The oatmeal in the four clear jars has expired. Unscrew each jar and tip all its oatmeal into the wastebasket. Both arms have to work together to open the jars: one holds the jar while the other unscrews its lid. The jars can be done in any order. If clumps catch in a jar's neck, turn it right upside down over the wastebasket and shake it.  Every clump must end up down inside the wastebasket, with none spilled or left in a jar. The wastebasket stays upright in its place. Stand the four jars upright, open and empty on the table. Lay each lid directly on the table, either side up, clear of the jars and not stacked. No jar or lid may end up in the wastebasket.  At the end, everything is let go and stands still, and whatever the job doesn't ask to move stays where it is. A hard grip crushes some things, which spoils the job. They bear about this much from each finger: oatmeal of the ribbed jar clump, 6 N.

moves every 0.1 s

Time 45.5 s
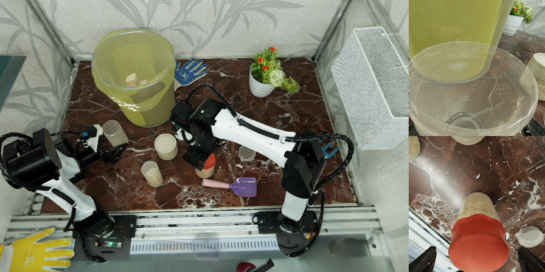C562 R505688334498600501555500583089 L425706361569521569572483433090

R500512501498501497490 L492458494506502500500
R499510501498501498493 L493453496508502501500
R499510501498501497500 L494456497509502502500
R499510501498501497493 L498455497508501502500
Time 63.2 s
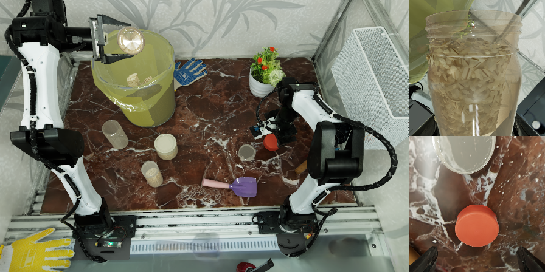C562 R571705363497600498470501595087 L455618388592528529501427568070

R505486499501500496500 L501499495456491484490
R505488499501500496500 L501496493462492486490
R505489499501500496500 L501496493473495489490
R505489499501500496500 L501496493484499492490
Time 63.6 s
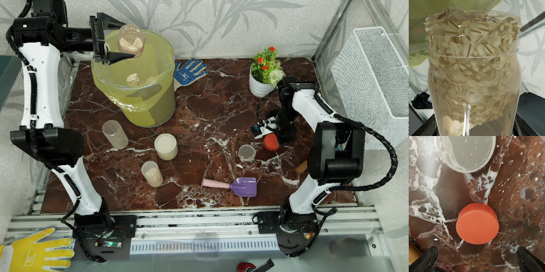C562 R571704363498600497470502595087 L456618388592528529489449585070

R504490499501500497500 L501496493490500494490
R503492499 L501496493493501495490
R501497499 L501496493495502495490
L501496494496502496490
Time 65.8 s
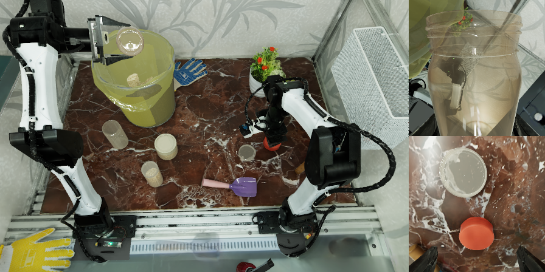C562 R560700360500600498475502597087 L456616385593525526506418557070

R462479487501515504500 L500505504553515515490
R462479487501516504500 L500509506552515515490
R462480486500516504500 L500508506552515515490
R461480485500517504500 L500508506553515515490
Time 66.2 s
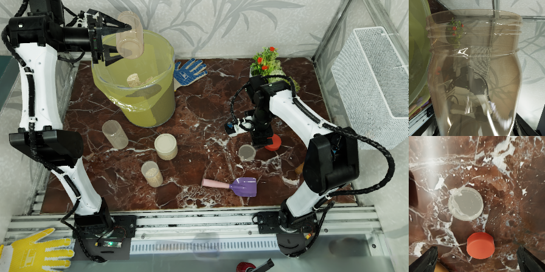C562 R548696357498600499485500599087 L456616385593526526524403509070

R461480485501517504500 L499508506554515515490
R462480485501516505500 L500508507552515515490
R462479486501517505500 L496508504540511510490
R462479487501517505500 L491507500529508506490
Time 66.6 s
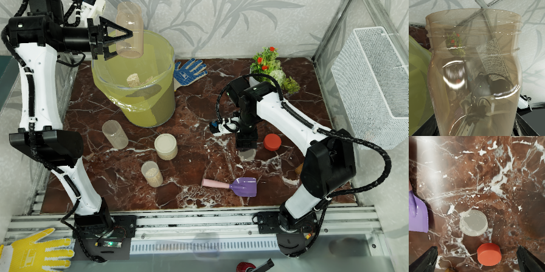C562 R535691352495600501497499600087 L455617386593527526535414464070

R462480487502517505500 L488507498519505502490
R462481486501517505500 L486503490517504500490
R462482485501517505500 L486500482517503498490
R463483487501517505500 L487497479518503498490
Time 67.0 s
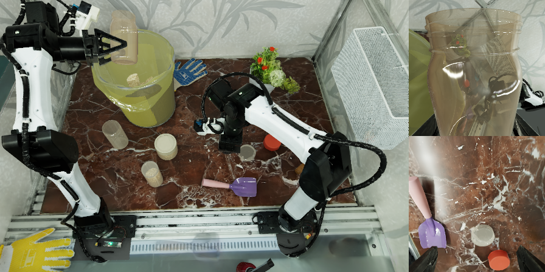C562 R522685347491599505509496599087 L450622383592526528537418456070

R463485487501517504500 L487497478520503498490
R463487488500517504500 L487499480520503499490
R464489489500517503500 L488505480518502499490
R464490489501517503494 L489509480517501499490
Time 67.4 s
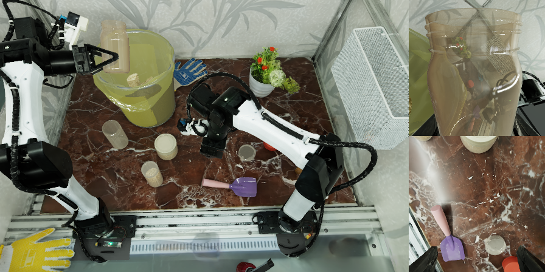C562 R509680341486599507521496598086 L445624376592523532537425445070

R464490489502517502494 L491511478517501499490
R465490490502517502500 L492510479518501500490
R464490491503517503500 L493511479519501501490
R464490491503518503500 L493515479518500502490
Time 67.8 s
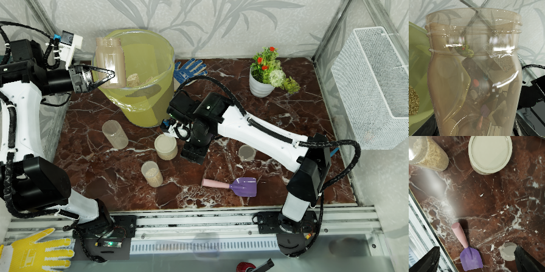C562 R496677335484598509533496594082 L442631368591520536540432438070

R465490491503518503500 L494517479517499502490
R464490490504518504500 L495519479516499502490
R464491490504518504500 L497521479515499502490
R465492490504517504500 L497522480514499502490
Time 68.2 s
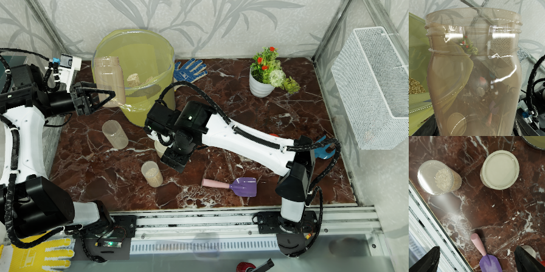C562 R484673328481597514545496589082 L441639360589519542544440433070

R463492491504517506500 L496527481512498502490
R462494491503516507500 L495529483512498502490
R461494491503516508500 L494532484512498503490
R472496497503513506500 L496520491510499502490
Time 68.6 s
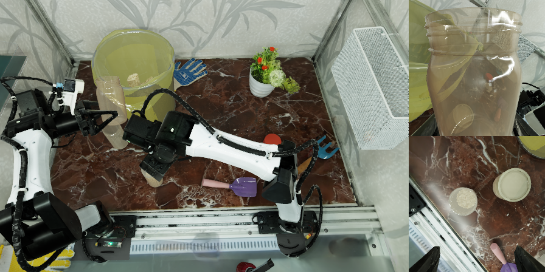C562 R472670322476596517555499583082 L439650353586519547549446432070

R479501500503511504500 L495521492510499502490
R482505502503509503500 L494525491511499503490
R479506502503508504500 L492534488511498503490
R482505503503506504500 L494524492509499502490
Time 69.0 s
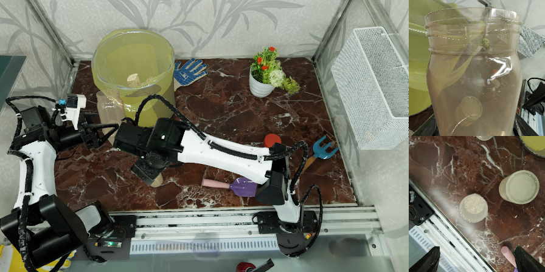C562 R468671319476595518561501579082 L437661349583520552554452431070

R485507506503505503500 L492523492510498503490
R488508510503504503500 L489524492511496504490
R489511512503503502500 L486532488511494504490
R491514512503502501500 L476527491512490505490
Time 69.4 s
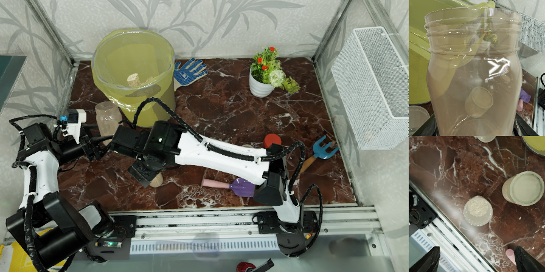C562 R466672319474595518563502578082 L433671346578520559561459433070

R493518512503502499500 L467519496514487508490
R494516511503502499500 L474508499512490506490
R494512510503502500500 L473505501510490505490
R494509510503502500500 L468502503509489505490
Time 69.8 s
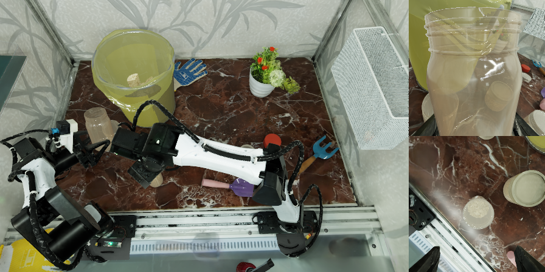C562 R466675319475595518563501578082 L424675345568520570572470438070

R495507510503502500500 L467500503509488505490
R495507511503502500500 L468509504509490506490
R495506511503502501500 L470518504509492507490
R495505508503501501500 L470522505509492507490
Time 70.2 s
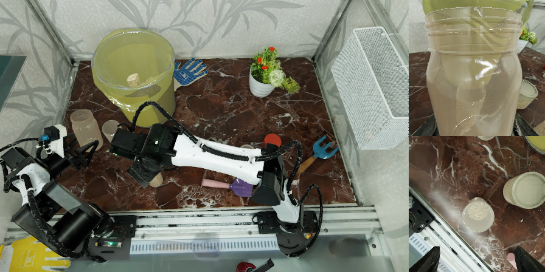C562 R465676320475595519563500578082 L411678346554520582584482449070

R497503506 L472527505511493510490
R499502504 L474529505513494514490
R500501503 L478532504512495514490
R501502501 L481533503512496513490
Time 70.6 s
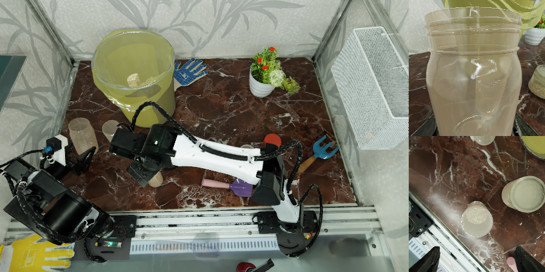C562 R464676321474594521563500577082 L405690345545519587589496455070

L488533502508498508490
L493531501505499503490
L497525500503500501490
L499521500502500500490
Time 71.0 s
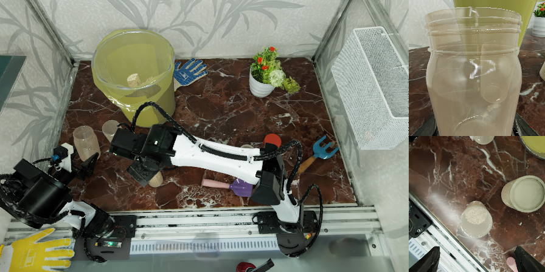C562 R464677321475594521563499577082 L403700345542518589590499457070

L500518500502501499490
L501516499
L502514499501501498490
L502511499
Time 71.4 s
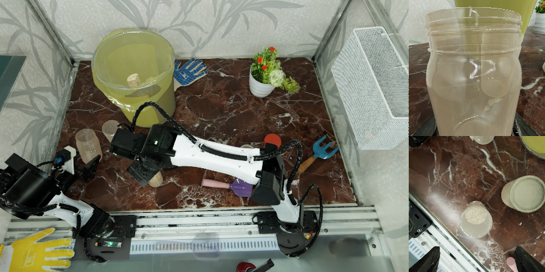C562 R464677321475594521563499577082 L403705345542518589590498457070

L503510499501501498490
L503510499500501497490
L504510498500501497490
L504511498500501496490
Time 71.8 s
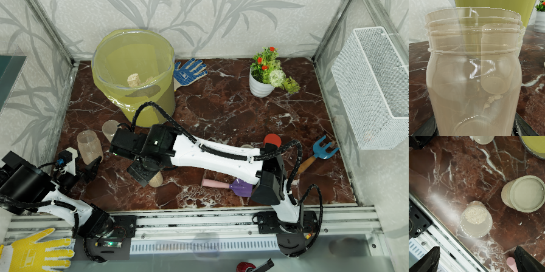C562 R464677321475594521563499577082 L403707345542518589590498457070

L504509498500501497490
L503506498500501497490
L503503498
L503503498500501497490
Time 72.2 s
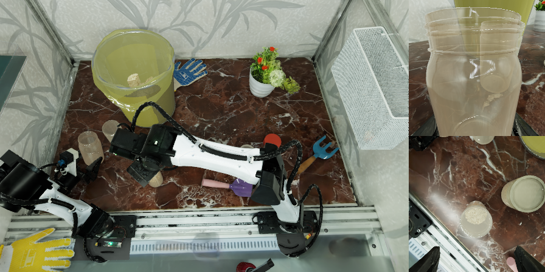C562 R464677321475594521563499577082 L403708345543517589590499457070

L503503498499501496490
L503503498499500496490
L503503499499500496490
L502503499499500497490
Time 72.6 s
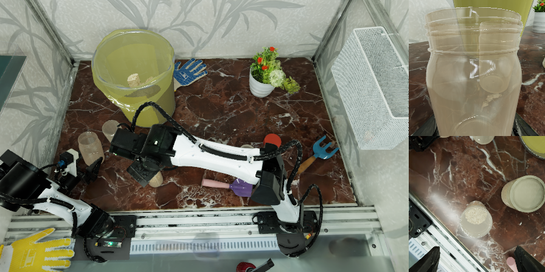C562 R464677321475594521563499577082 L403708345543516589590498456070

L502503499
L502503499
L501503499
L501503500
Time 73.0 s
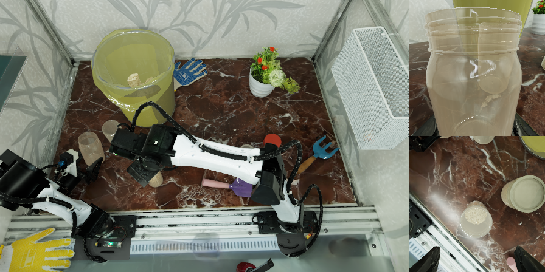C562 R464677321475594521563499577082 L404708345544515589590497456070

L501502500
L501502500
L500502500
L500502500
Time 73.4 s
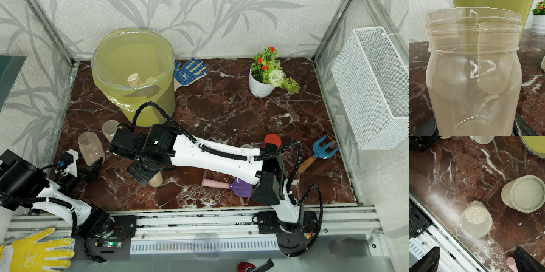C562 R464677321475594521563499577082 L404708345544515589590496456070

L500502500
L500502500
L500502500
L499502500
R493510504500500501500 L499502500499500501524
R485521508500501503500 L499502500499500501524
R483529510500500502500 L499501500499500501521
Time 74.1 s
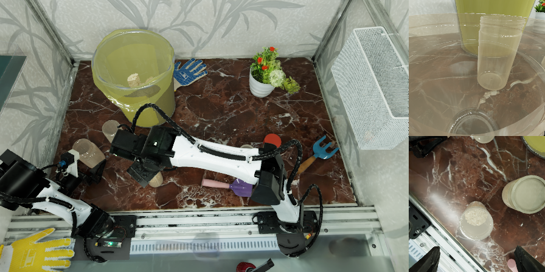C562 R463680322475595521563499577082 L404711344543518588590493457092

R482534511 L499496502503501501500
R484531509499500501500 L501493500502501498500
R487527507 L502492499501501495500
R490519506 L504490496499501492500
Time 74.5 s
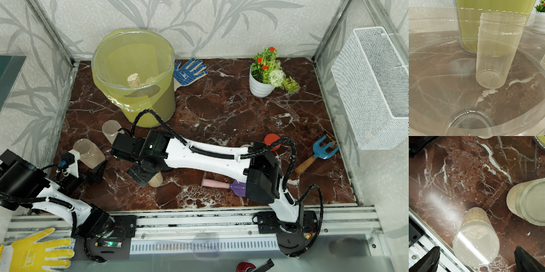C562 R461689323476595520563499577082 L405711344544519588590490458093

R493516505500500501500 L504487495499501492500
R493511504500500501493 L502481494500501494500
R493506502501500501493 L500478494501500496500
R494506502501500501490 L500475494502500497500
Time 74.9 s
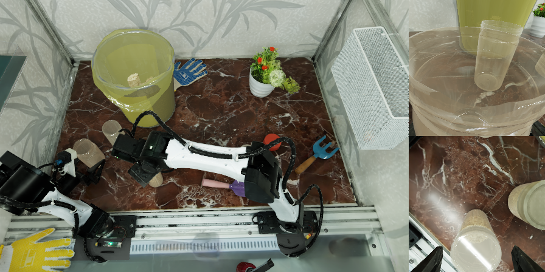C562 R461690324476595520563500577075 L404708343545520587589486457093

R495506502500500500493 L501474493503500497500
R495506502500500500490 L500472494504500498500
R495506502500500500493 L498469494505500500500
R495504501500500500460 L496460495508499507500
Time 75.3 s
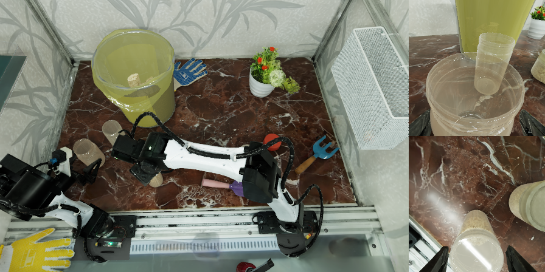C562 R460692324477595520563499577060 L403701341545520587589489457093

R496500501501500501460 L494453496510498513500
R497498501501500501460 L496459497509498512500
R500491499499500500460 L499459496508498514500
R503485497498500499460 L502460496506497515500
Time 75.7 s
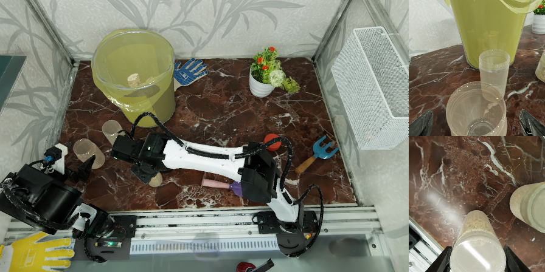C562 R460692324476595520563499577056 L402689340540521589590508458093

R502478498493501501490 L516463499503502518500
R503474499489502504490 L528469504500506519500
R513487507484506504490 L538485508494511512489
R525502514480509502490 L541497510489512508489
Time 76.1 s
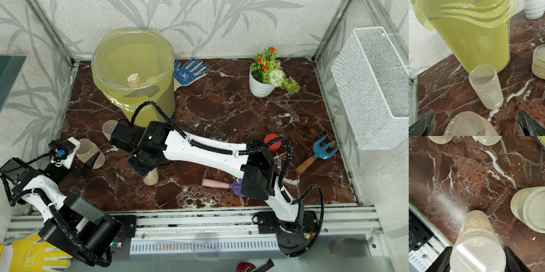C562 R459687327473595512565509575056 L412680341543530585581530449086

R526508510483508500490 L527503508490507504493
R533503505485508499490 L523503507490505504500
R536494500488508500490 L522501506491503505500
R539487497489508501490 L528497506493505506500
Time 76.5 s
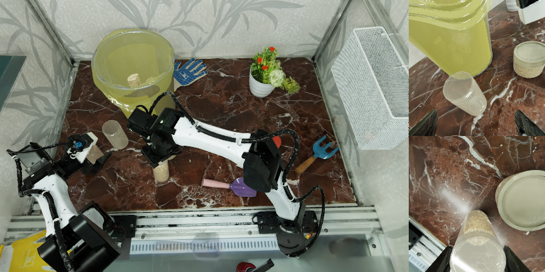C562 R468692333476597503572516567056 L423682343550542576573526437082

R543478491492506501490 L528490505495503506500
R543469487496505502490 L525486504496500505500
R541462481499502503490 L524482504497498504500
R536454477501500507490 L524476501500496502500
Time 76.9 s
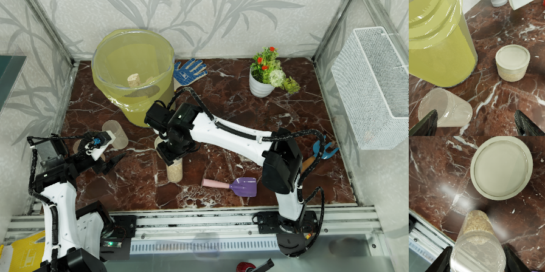C562 R480687332477597501576518563056 L434681342553550569566526430082

R532452476503498510490 L524472497503494499500
R528457476503497510490 L522472496505493498500
R522455485504496514490 L524477491504494493500
R516453493505494518490 L526483488503495489500
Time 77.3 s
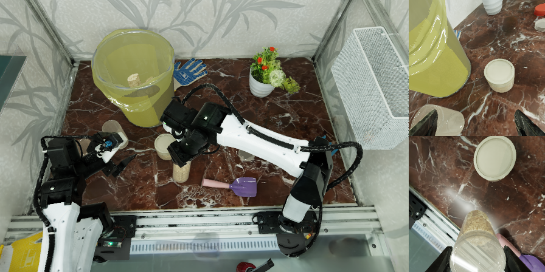C562 R488674327467594504572522565056 L444675338554547570566528430082

R511462496504495516490 L520488491503495490500
R496468508504495517490 L515492494502495490500
R482475517503495517490 L511491498502495490500
R475480521502495517490 L509490498503496490500
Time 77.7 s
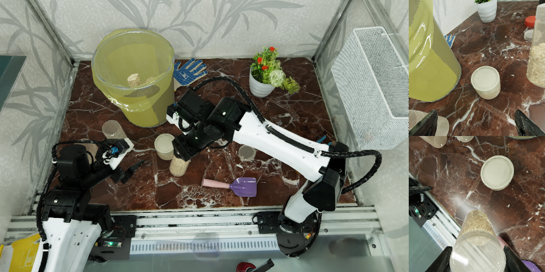C562 R488667331455589506567530568056 L451676333557545569568522430082

R470482524502496516490 L509488498504498491500
R467484522502496515490 L507487500504498492500
R469484519502496514490 L506488501504498493500
R473484516502496513490 L506488502505498494500
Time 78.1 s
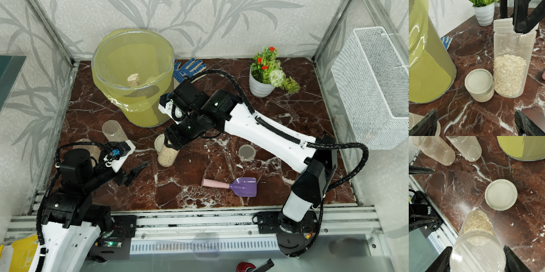C562 R480667338447585505563535569056 L453676331559543568569517430082

R481483510502496510490 L504488503506498495500
R484483508502497510490 L503487504506498495500
R485484507501497509490 L502486504506498495500
R485486507501497509490 L502486504506499495500
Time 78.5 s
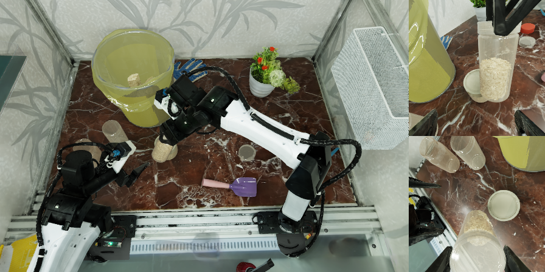C562 R476667341443582505561538570056 L453676331559543569570516430082

R486487507501497508490 L503486503506500495500
R487487506501497508490 L503487503506500495500
R487485505501498508490 L504486502506500495500
R487484506502498508490 L504486502507500495500
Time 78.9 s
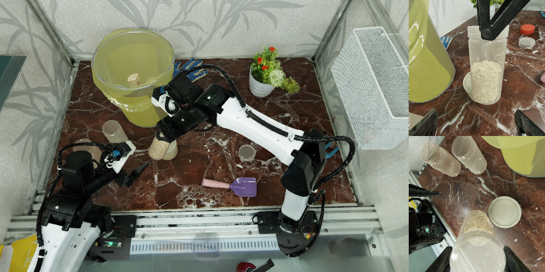C562 R474667344442581504560539570056 L454676331559542569570515430082

R488485505502498508490 L504486503507500495500
R491486503501498507490 L503487503506500496500
R493486502501498507490 L503486504506500496500
R494486501501498506490 L502487503506500497500
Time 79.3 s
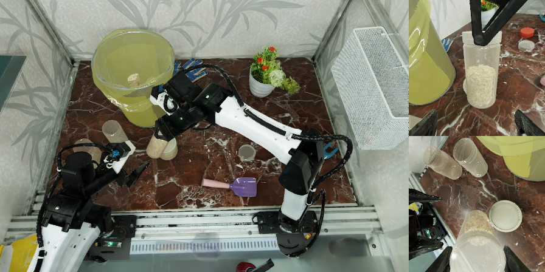C562 R472667345441580504559540570056 L454675331560539570571516431082

R494485500501498506490 L502490502505500498500
R494486499501498506490 L501494501503500499500
R495486499501498506490
R496488499501498505490
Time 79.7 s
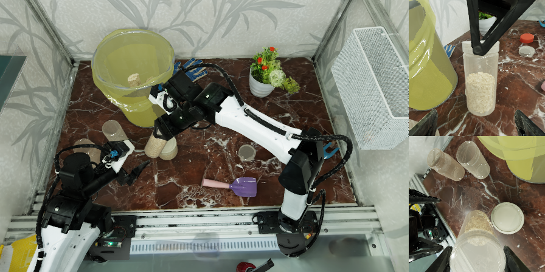C562 R471666345439579504557541571056 L455672332561535571571517431082

R497489500501499504490 L500502500
R499491500 L500502500
R500493499
R501496499
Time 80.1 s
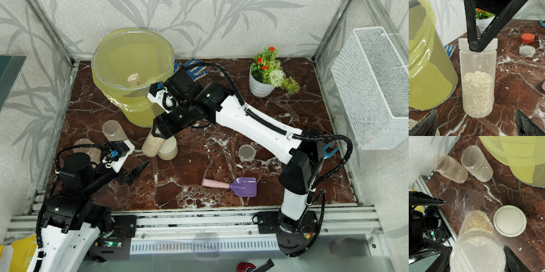C562 R470665345437577503556543571056 L455672332560535571571517432082

R502497499
R502497499
R502497499
R502497499
R502497499
hold
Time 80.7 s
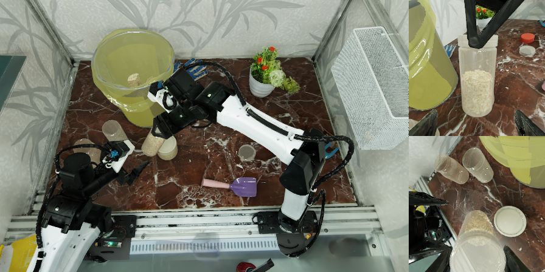C562 R471663345436577504555543572056 L455672332560535571571517432082

hold
R501503500
R501503500
R501503500
R500503500 L507499512502499499500
R500503500 L514497523504499499500
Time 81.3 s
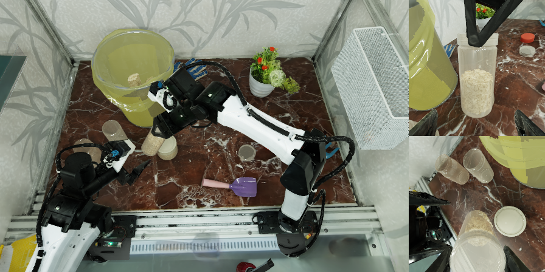C562 R471663345436576504555543572056 L456673333561536571570517431082

R500503500 L518502527504499499500
R500503500 L517502527504497499500
R500503500 L513499521505497498500
R500503500 L510497517505497498500
